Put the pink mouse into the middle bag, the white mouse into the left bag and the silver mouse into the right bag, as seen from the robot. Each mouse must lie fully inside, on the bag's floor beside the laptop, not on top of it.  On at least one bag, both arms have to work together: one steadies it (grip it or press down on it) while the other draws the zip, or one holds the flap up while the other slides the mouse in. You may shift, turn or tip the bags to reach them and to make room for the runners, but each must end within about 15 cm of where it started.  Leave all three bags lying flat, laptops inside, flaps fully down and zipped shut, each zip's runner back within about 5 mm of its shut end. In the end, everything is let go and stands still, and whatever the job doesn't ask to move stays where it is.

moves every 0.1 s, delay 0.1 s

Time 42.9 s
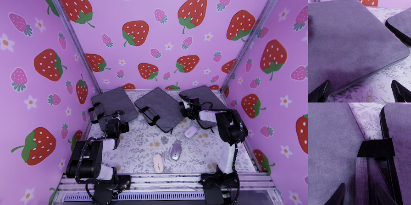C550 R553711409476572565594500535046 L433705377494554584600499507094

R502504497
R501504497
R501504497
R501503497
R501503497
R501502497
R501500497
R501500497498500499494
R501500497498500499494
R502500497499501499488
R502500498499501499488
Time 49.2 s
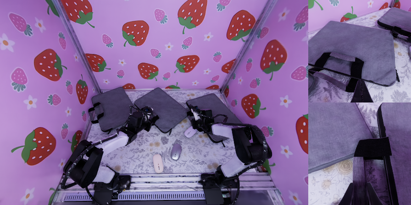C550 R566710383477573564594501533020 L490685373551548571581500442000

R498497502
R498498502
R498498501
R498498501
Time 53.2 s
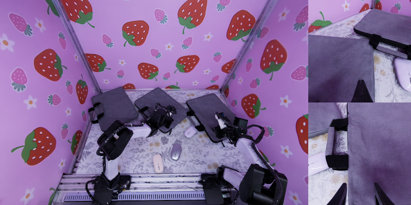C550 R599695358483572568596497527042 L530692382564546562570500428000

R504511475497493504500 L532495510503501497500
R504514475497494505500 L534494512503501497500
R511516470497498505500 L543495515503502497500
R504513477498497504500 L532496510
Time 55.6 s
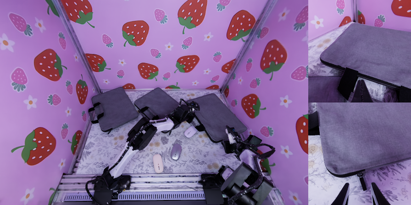C550 R610709340494577564599499511034 L567694391573539556561500421000

R498504498 L503501500
R499502499 L502501499
hold
hold
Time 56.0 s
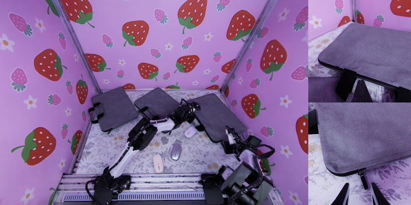C550 R610710340493577563600501509034 L568694391573539556561500420000

L499500502
L499500502
hold
hold
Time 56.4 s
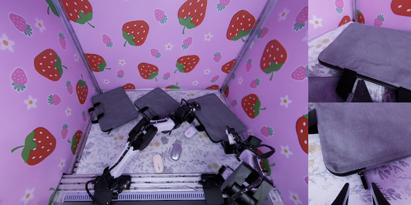C550 R610710340493577563600501509034 L568695391573540556561501421000

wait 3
R501503500501499500500 L507504505
R502507499 L515509509500501500500
R502514499 L520514511
R499519500 L521520509
R499517502501497498500 L521521508
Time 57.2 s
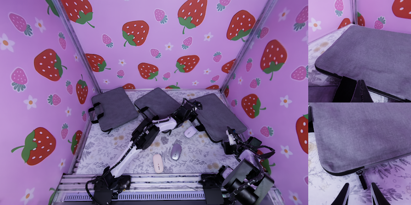C550 R610714339492577563600503508034 L574697395573538557561501421000

R500513504501497497500 L522520507
R502508505502497497500 L522519506
R502506504502497497500 L520518506
R500504503501498498500 L514515503
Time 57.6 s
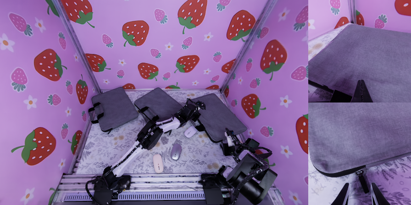C550 R611718339492577563600503509034 L581701399574537557560501420000

R499504502501497498500 L509516501497501502500
R498506502501498498500 L506517500497501502500
R498509500 L504515499
R497509500 L502516498
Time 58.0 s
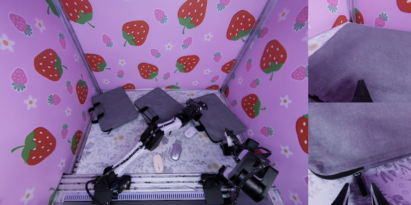C550 R611719339493577563600502509034 L584705401574538556560501420000

R498505501 L501516496
R499503501 L501514497
R497503500 L501511497
R497503500 L502510497
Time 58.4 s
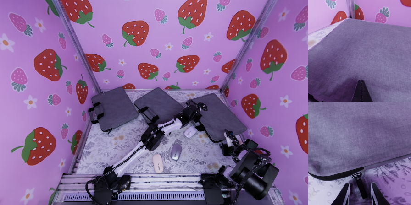C550 R612720340494576564600501509034 L584709400573540556560501420000

R497503499 L502510497
R497503499 L502509497
R497503498 L502508497
R497503498 L502508497
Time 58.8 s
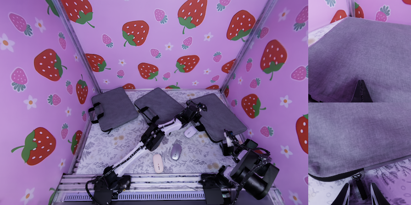C550 R611720340494576565600500509034 L584709401573539556560501420000

R497503498 L501507497
R498503497 L501508497
R498503497 L501508497
R499503497 L500508497
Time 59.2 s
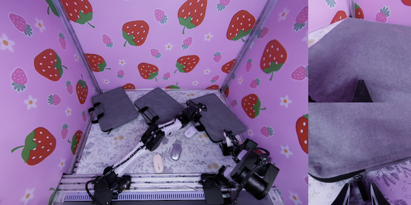C550 R611720341493576565599500510034 L584709401573538556560501420000

R499503497 L500508497
R499503497 L500508497
R499503497 L499509497
R499503497 L499509497
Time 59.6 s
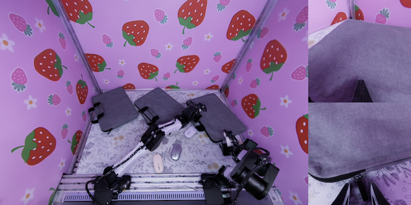C550 R611720341493576565599500510034 L584709401574537556560501420000

R499503497 L499508497
R499503497 L499509497
R499503497 L499508497
R498499498 L499510497
R498494499 L499512497
R498494502 L499512497
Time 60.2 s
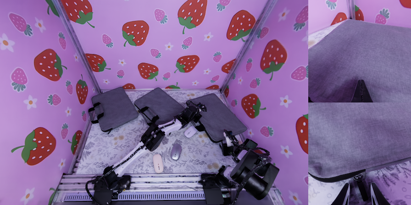C550 R611720340493576565599500511034 L584709401574537556560501420000

R499494506 L499512497
R501494510500500500495 L499511497
R503494512501501500495 L499512497498500502500
R505494510501502500488 L499512497498500502500
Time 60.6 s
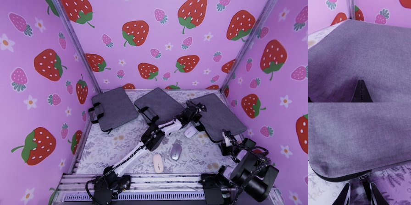C550 R609720341491577563599501513029 L584709401574537557560501420000

R506494509501502500488 L499511497498500502500
R506494507501503500489 L499511497498500503500
R505494506501502500494 L499511497498500503500
R504494506 L499511497498500503500
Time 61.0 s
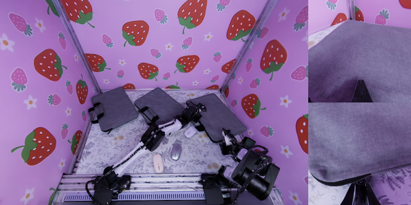C550 R609720341491578562599501512014 L584709401574536557560501420000

R504494506 L498511498498500503500
R504494506 L498511498498500503500
R504494505 L499510498498500502500
R500494503501501499500 L499509498
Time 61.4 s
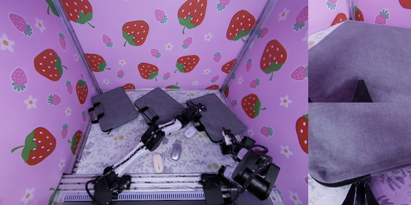C550 R609720342491578562599502511014 L584709401574536557560501420000

R496495502500500498500 L499509498
R492495501499500498500 L499509498
R489495499 L499509498
R487496498500499500500 L499509498
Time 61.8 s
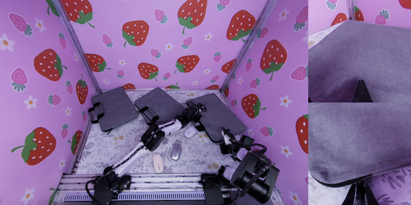C550 R608719341494580559599500510014 L584709401574536557560501420000

R485497497 L499508498
R483500497 L499508498
R482500497 L499509498
R481500498501499503500 L499508498
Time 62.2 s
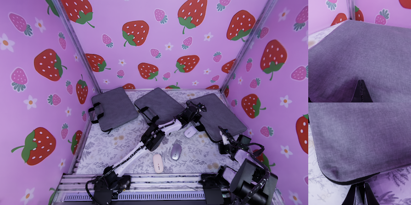C550 R605719341496581558599498510014 L584709401574536557560501420000

R481500498502499503500 L499508498
R481500500502504503500 L499508498
R483500501502509503500 L499509498
R485500502502514503500 L499509498
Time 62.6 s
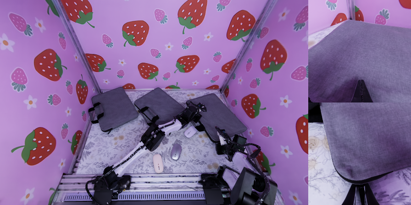C550 R600719340497581558600498508014 L584709401574536557560501420000

R490500502502518503500 L499508498
R494500502503521502500 L499509498
R497501503503522502500 L499509498
R499501503503523501500 L499509498
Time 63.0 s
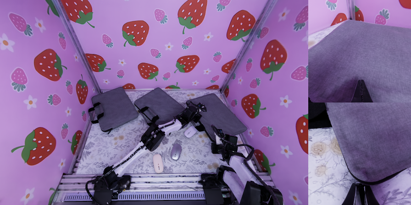C550 R596719341505581558600498494014 L584709401574536557560501420000

R500499504504523501500 L499509498
R500499505505523501500 L499508498
R500498506506524501500 L499508498
R501496508508524500500 L499508498
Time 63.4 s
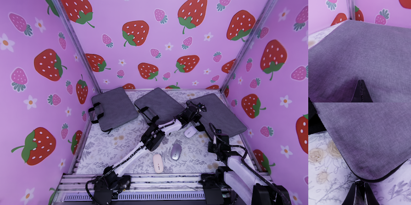C550 R594720340516582555597497476014 L584709401574536557560501420000

R501493511509524500500 L499508498
R500493511509523501500 L499509498
R499493512509523501500 L499508498
R498493512509522501500 L499508498
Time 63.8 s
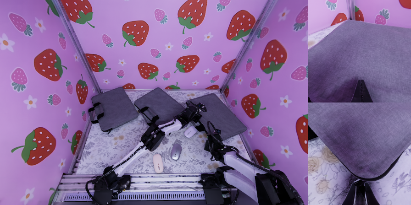C550 R593720342529580553590495458014 L584709401574536557560501420000

R497494513510522501500 L499508498
R497494513510522501500 L499508498
R497495511509522501500 L499508498
R498495508507516502500 L499508498
